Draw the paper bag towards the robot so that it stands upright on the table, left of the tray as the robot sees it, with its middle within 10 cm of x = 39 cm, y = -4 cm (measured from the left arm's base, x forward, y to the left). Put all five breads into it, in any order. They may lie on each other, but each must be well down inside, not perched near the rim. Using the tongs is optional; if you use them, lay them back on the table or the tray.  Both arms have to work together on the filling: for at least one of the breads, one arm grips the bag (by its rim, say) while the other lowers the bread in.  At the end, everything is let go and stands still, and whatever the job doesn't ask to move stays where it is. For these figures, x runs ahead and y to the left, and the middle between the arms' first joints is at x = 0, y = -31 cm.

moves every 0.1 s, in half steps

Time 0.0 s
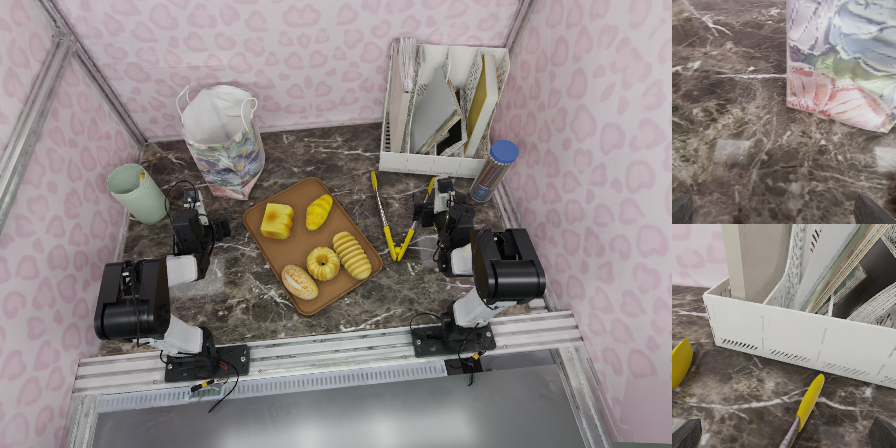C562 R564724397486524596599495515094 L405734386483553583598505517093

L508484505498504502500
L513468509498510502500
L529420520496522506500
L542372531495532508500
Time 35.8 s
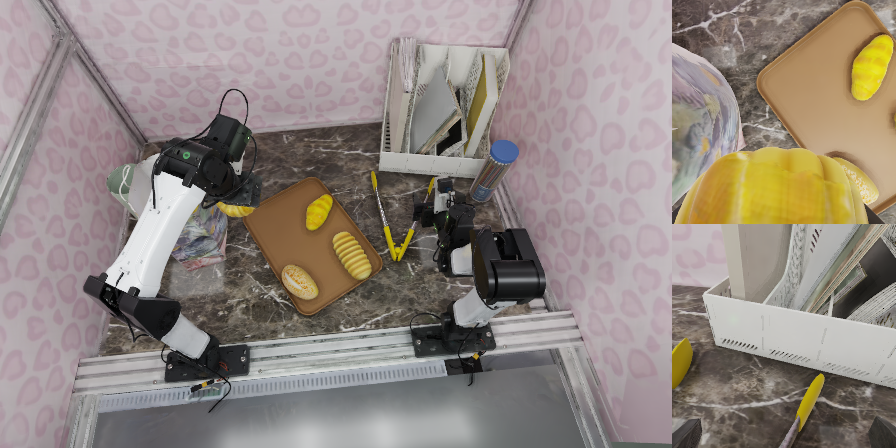C562 R564724396486524596599495515094 L440678368494592539599509494080

L346404523524460496490
L350414523523460494490
L364440524519464493490
L378460527514466495490
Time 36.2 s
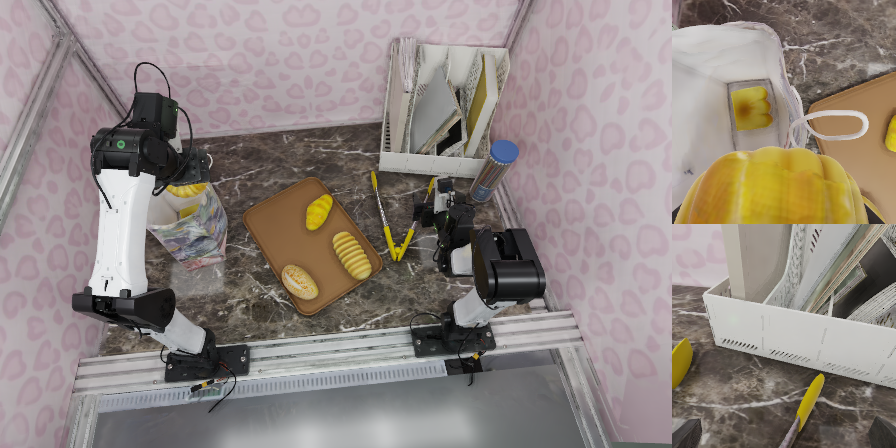C562 R564724396486524596599495515094 L415667373486588545598504521080

L414480522508476497490
L442482520508484497490
L473478510510494499490
L488474503512500501490
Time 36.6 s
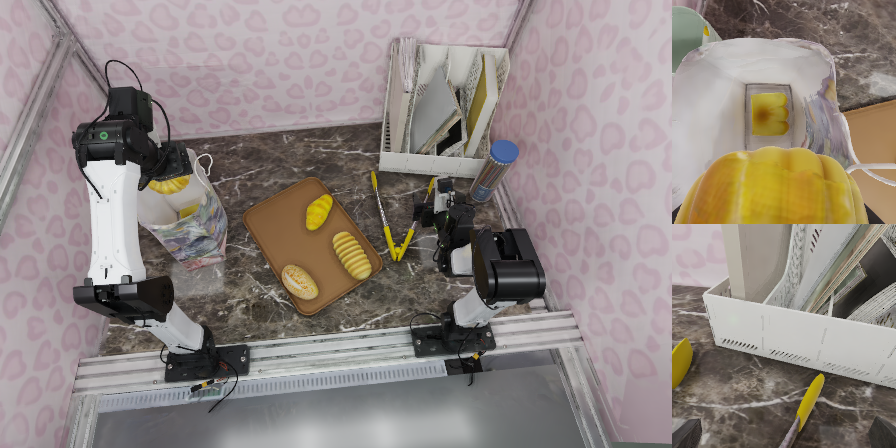C562 R564724396486524596599495515094 L406669376484589543595502531080

L492470499512500503490
L492472501512500503490
L492470499512500503490
L492470499512500503490
L492472499512500503490
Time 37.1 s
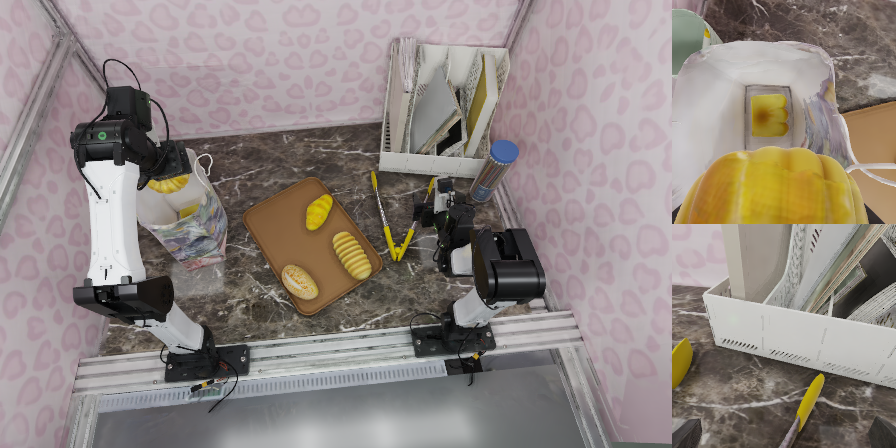C562 R564724396486524596599495515094 L406668376484588544595502531080

L494478500510502503490
L496482498508502503490
L498486498
L498492498
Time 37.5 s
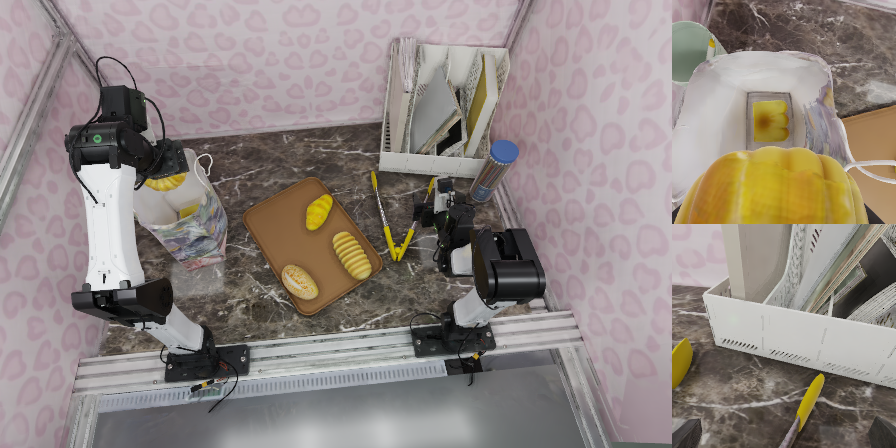C562 R564724396486524596599495515094 L405665376483587547595502530080

hold
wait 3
L500518504492500497490
L500532506488500495490
L495574512473500492490
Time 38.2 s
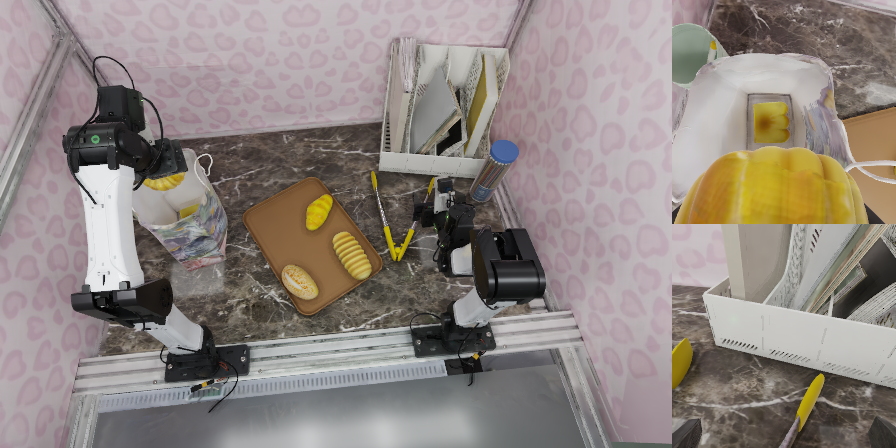C562 R564724396486524596599495515094 L404665376484587547595501531080

L493616520459500487490
L491658517445502484490
L489678509439502482490
L493674489441502482490
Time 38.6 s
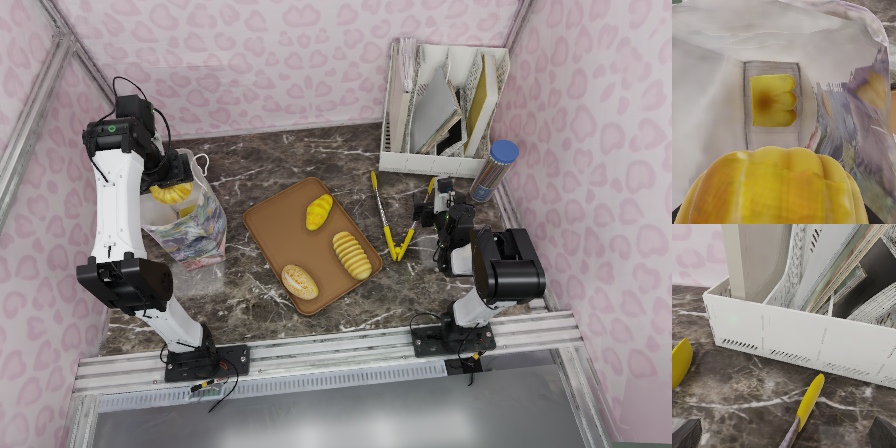C562 R564724396486524596599495515094 L402686378489596525595502531080

L494664475447502480490
L503656462453502483490
L509652457455502483490
L517648455459502485490
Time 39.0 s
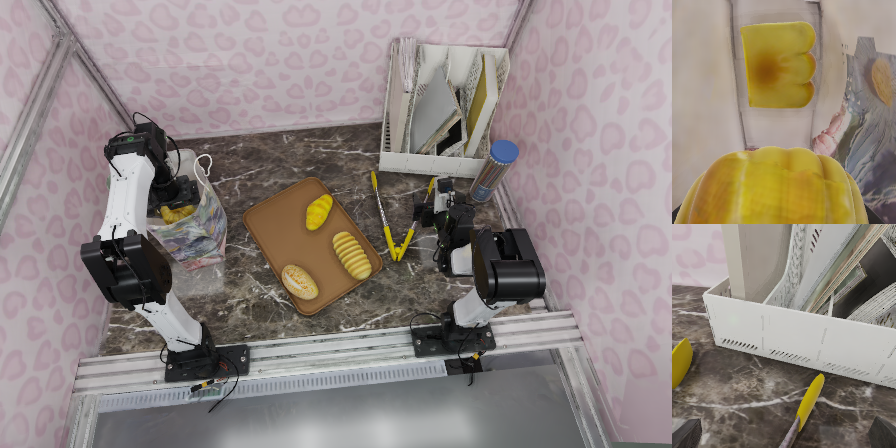C562 R564724396486524596599495515094 L401709372496600503595503531080

L519646453461502485490
L517636463471502488490
L512624475479500490490
L507612488486500495490
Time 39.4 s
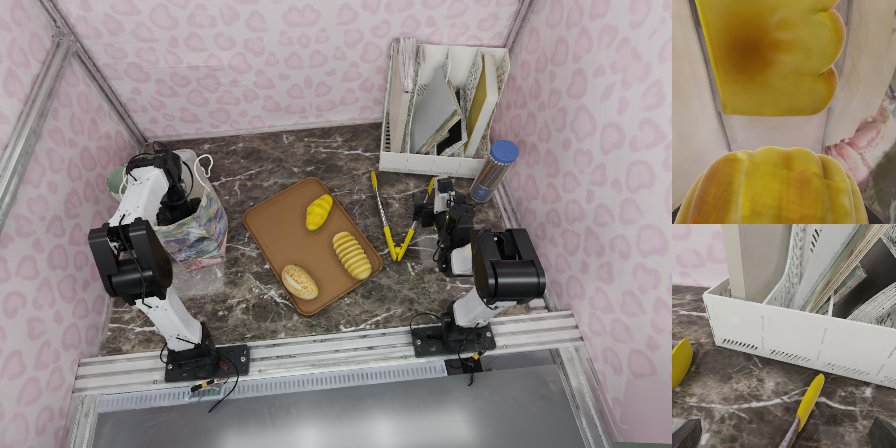C562 R564724396486524596599495515094 L402728368501600491596502530080

L504606496490500495490
L502588502490500495490
L499568508490500495490
L499550508490500497490
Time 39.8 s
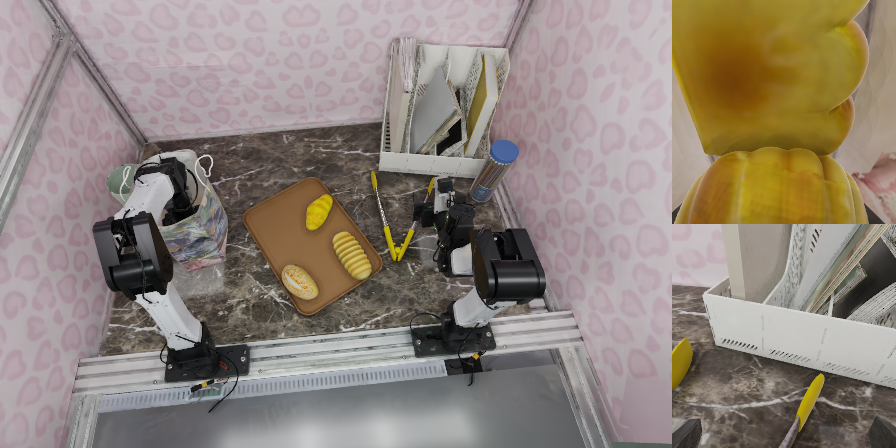C562 R564724396486524596599495515094 L402735369501600491596502529080

L499550510490500497490
L500550504490500497490
L502550500490500497490
L502548498488500497514
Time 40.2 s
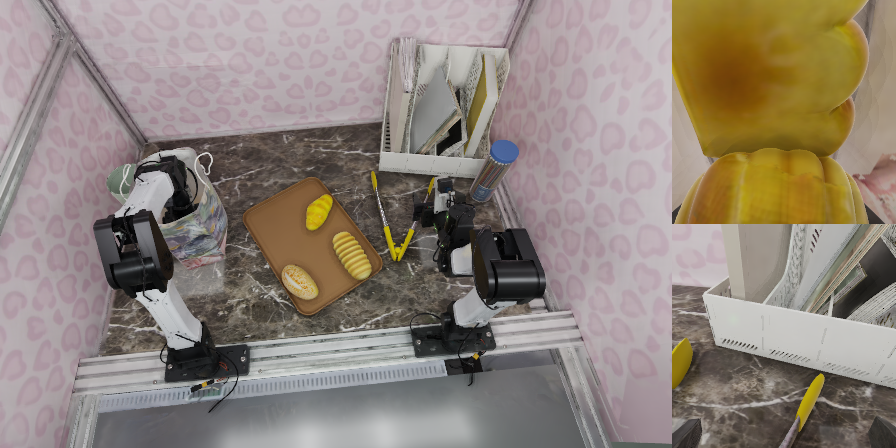C562 R564724396486524596599495515094 L402736370501600491596502529081

L502548496488498497513
L504544494488498497510
L505528482488500497500
L506516478488500497500
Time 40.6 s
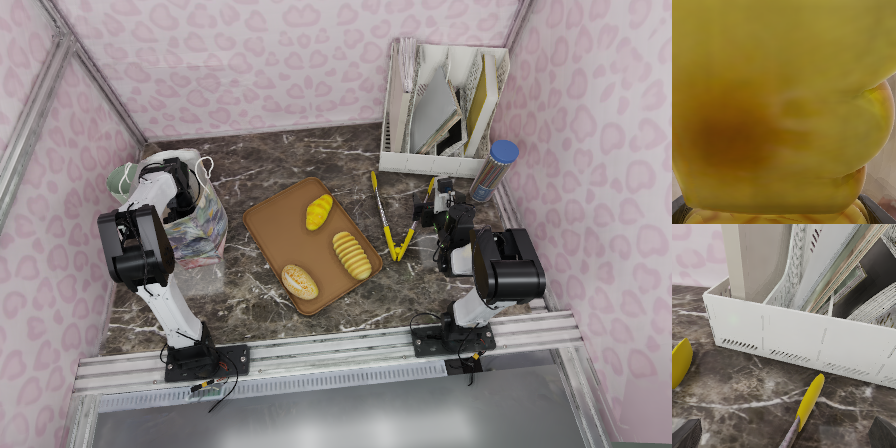C562 R564724396486524596599495515094 L401741373501600491596502529092

L506512478490500497500
L505508482490500497500
L505506482492500497500
L505502486494500498500
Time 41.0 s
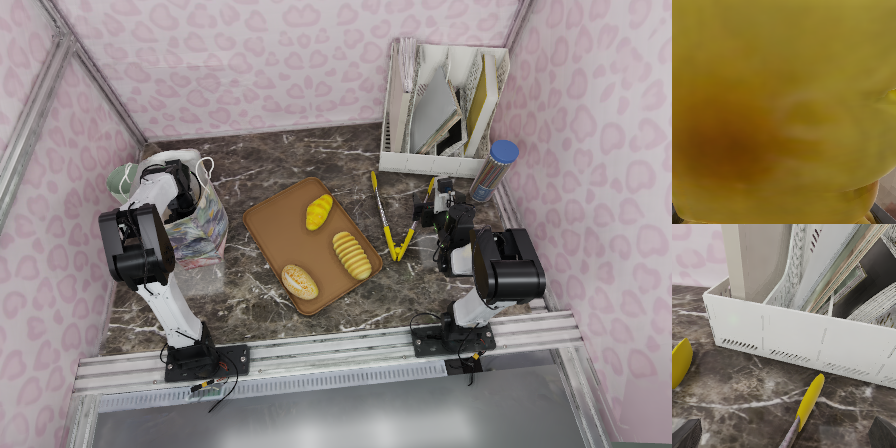C562 R564724396486524596599495515094 L402742371502599489596502529092

L503500488
L503498492
L500498496
hold
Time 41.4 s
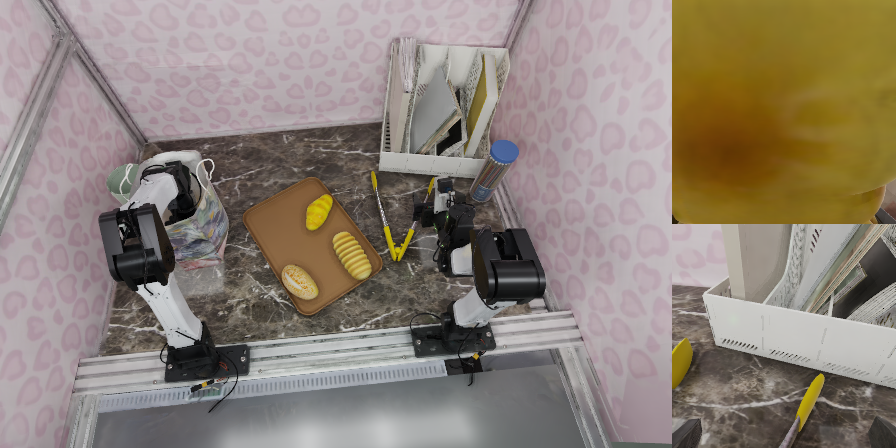C562 R564724396486524596599495515094 L402742370503599487596501529092

hold
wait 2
L500488500
L500476498
L500444494
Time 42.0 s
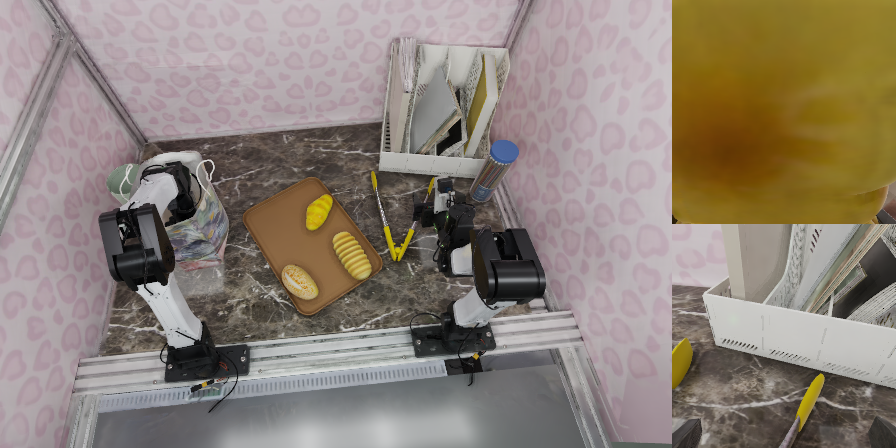C562 R564724396486524596599495515094 L402742369503599485596502529092

L502412494
L502374504516504505500
L503348510526510506500
L505338510531514508483
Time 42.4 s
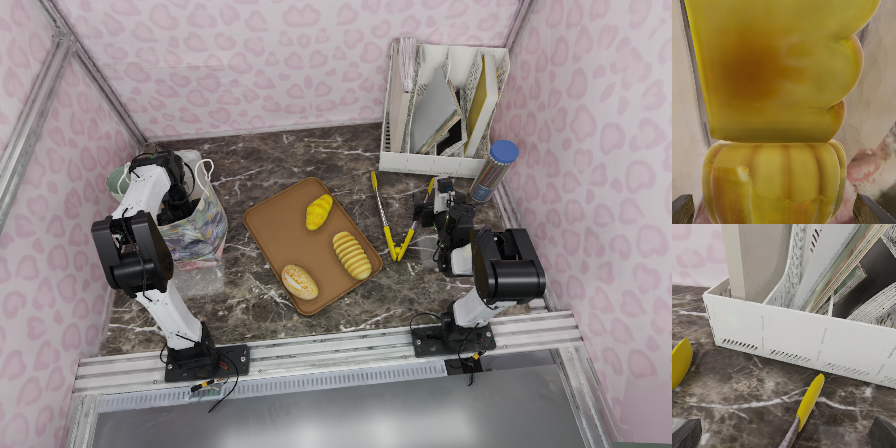C562 R564724396486524596599495515094 L402727369502599490596501528088

L507340511533518508483
L511344513535514511472
L519348517537512511481
L525348516541510513486
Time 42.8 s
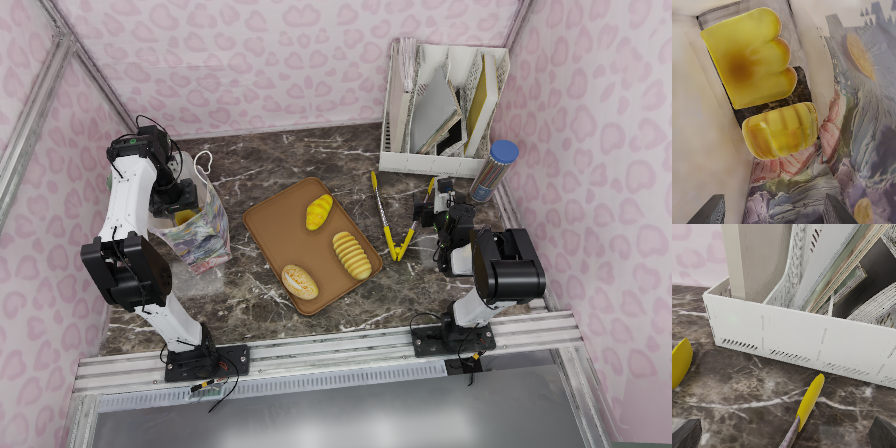C562 R564724396486524596599495515094 L404705372499600507597500523056

L525350512541506513500
L524348506545502513500
L522344504549498514500
L563370491546496507500
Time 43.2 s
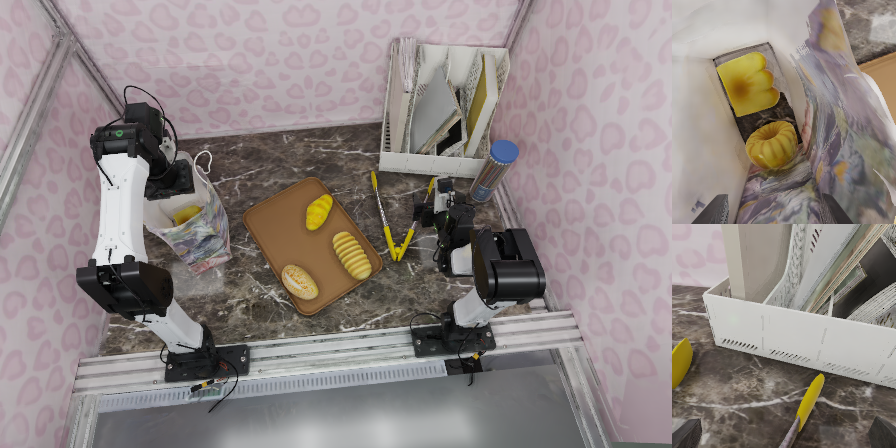C562 R564724396486524596599495515094 L409684374495596526598500519053

L601392483538494501500
L638440476526492496500
L648470477516486495500
L644504480510480497500
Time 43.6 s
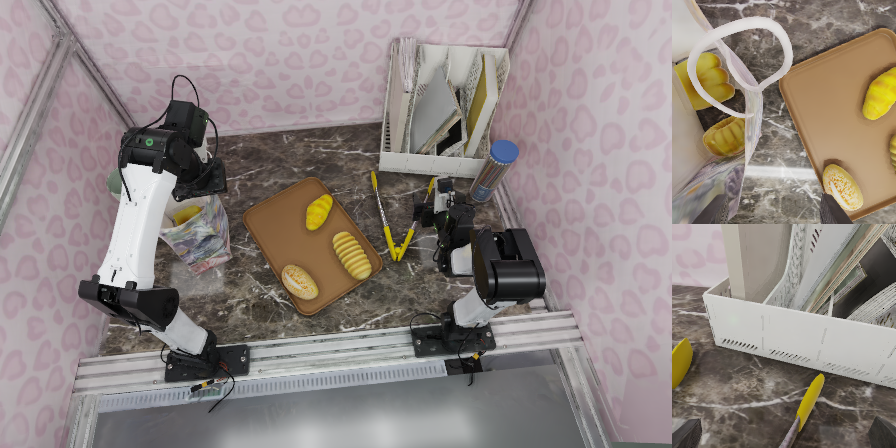C562 R564724396486524596599495515094 L433677368497594533599498514053

L640524480504476498500
L633544486500472498507
L633554492496472500507
L633566494494472500514
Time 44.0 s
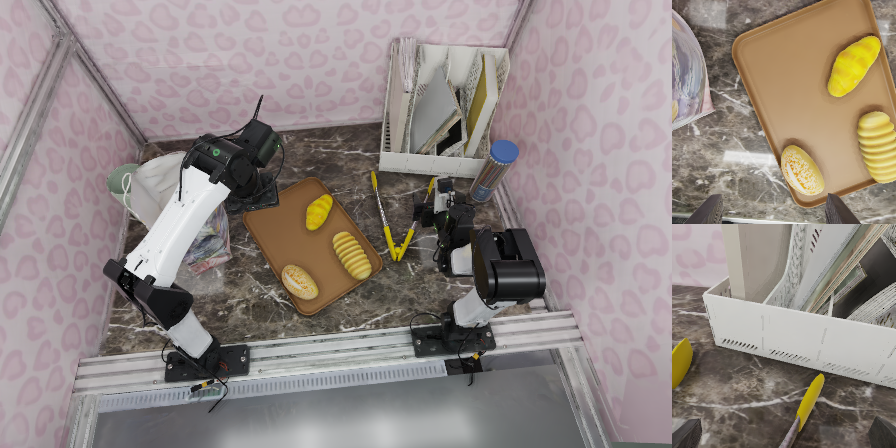C562 R564724396486524596599495515094 L457685363495596526598500518062

L635568494496472500510
L637568496498472496515
L641564498498472494510
L640568500497472490516
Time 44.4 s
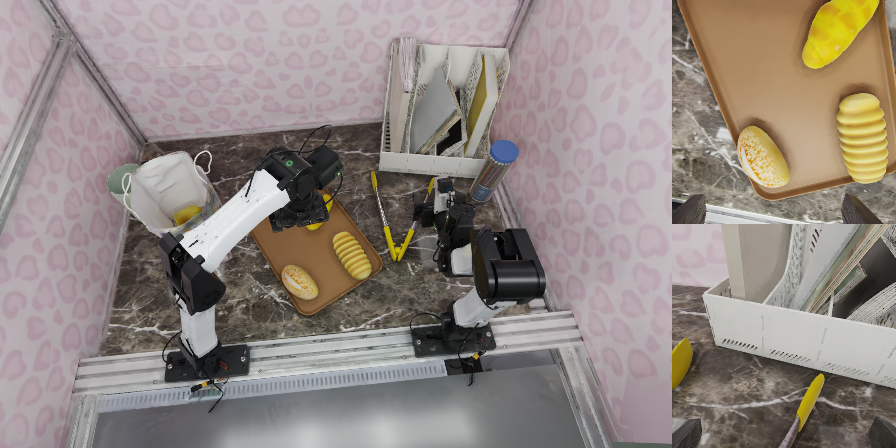C562 R564724396486524596599495515094 L478700359490598516596506526081

L642576498495472488511
L637588490489472487509
L639594488487472485500
L625592489487472483500
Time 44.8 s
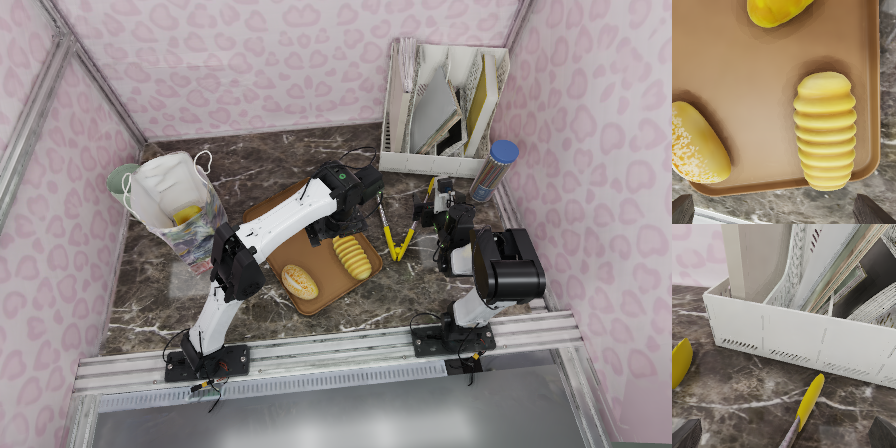C562 R564724396486524596599495515094 L497717357489599506593508535092

L611590490487472481500
L583564494491476481500
L566540501495480482500
L550512504501486484500
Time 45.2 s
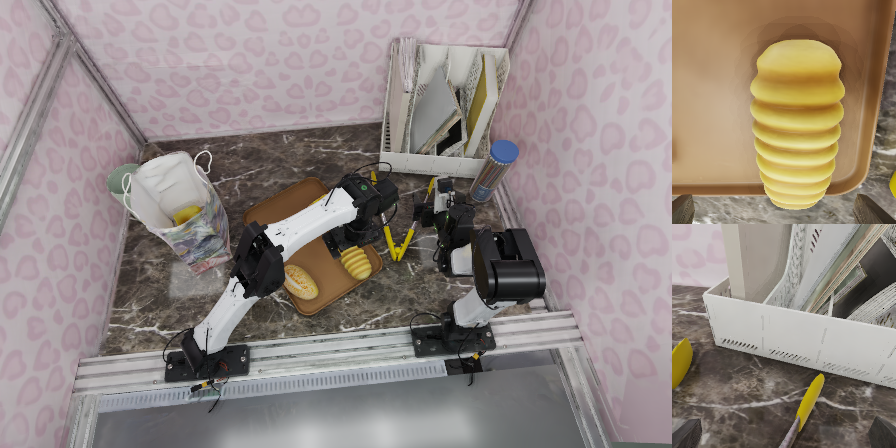C562 R564724396486524596599495515094 L507729355493600496589508544092

L538498507505492486500
L530494506505496488500
L524494504507498490500
L522494506507498492500
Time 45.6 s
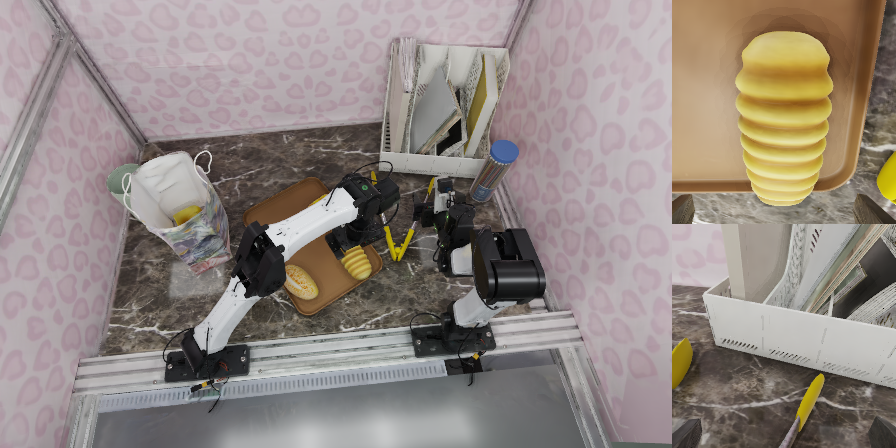C562 R564724396486524596599495515094 L509730355496600496588506546092

L520494505506498494500
L516494503504500496500
L512494503
L506498502
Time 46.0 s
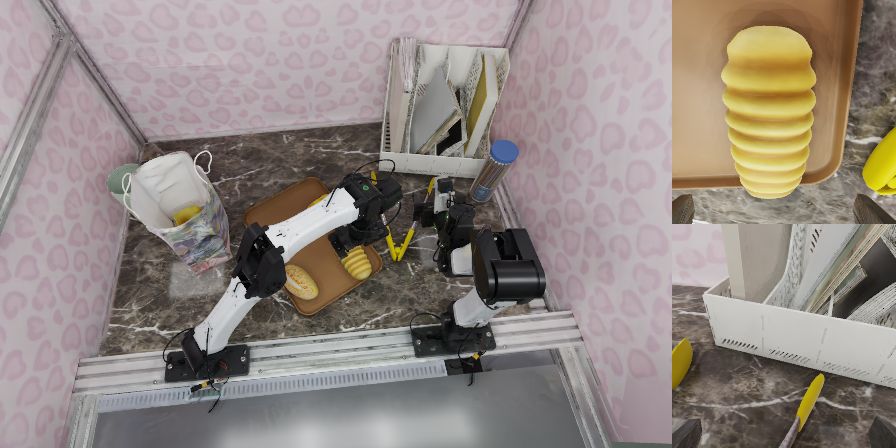C562 R564724396486524596599495515094 L511728355498600498588502547092

L500504502
L498506502
L498504502
hold
hold
